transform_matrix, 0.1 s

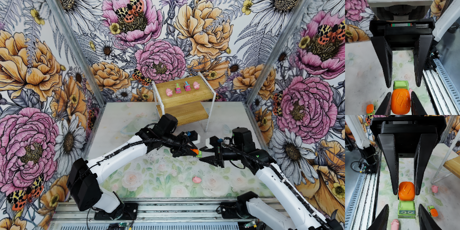R 181 -100 253, 14 91 -40, 99 -16 -2, 44. L 192 -63 266, -15 -87 -47, -98 18 -1, 24. Camera -126 42 893, 64 -1 -77, -1 -100 1
right matrix: 0.079 0.987 0.143 0.181 0.389 -0.162 0.907 -0.100 0.918 -0.016 -0.396 0.253; gripper: 0.044
left matrix: -0.091 -0.984 -0.153 0.192 -0.456 0.178 -0.872 -0.063 0.885 -0.010 -0.465 0.266; gripper: 0.024

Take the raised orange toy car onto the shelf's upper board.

right matrix: 0.081 0.982 0.169 0.188 0.401 -0.188 0.897 -0.098 0.913 -0.005 -0.409 0.252; gripper: 0.039
left gripper: 0.019
